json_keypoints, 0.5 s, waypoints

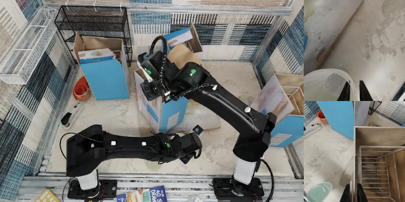R 295 58 318, 55 39 -74, 56 -83 -1, 10. L 148 -101 81, 39 -45 -80, -76 -65 0, 15. Camera -138 40 861, 56 1 -83, -1 -100 -2
{"right": {"points": [229.3, 11.6, 407.1, 287.1, 70.4, 318.7, 303.8, 45.8, 318.3]}, "left": {"points": [101.5, -47.0, 177.7, 134.8, -112.4, 81.2, 161.3, -89.6, 81.2]}}

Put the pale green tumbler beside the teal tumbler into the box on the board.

{"right": {"points": [224.0, 9.2, 452.8, 281.1, 82.0, 372.9, 308.4, 45.0, 372.0]}, "left": {"points": [101.4, -46.9, 177.7, 140.3, -107.6, 81.2, 155.5, -94.6, 81.2]}}
